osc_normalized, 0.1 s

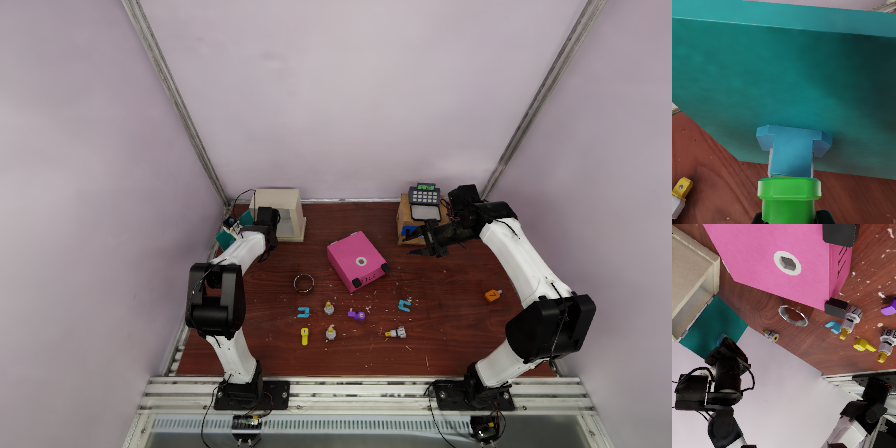R 330 -140 247, 14 74 -66, -84 -26 -47, 30. L 422 393 119, 36 66 -66, 88 -48 1, 21. Camera -112 59 873, 64 1 -77, 0 -100 -2

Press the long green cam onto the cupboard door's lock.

[0.000, 0.000, 0.000, 0.000, 0.000, 0.000, 0.38, -0.012, -0.015, 0.000, 0.002, 0.001, 0.011, 1.00]
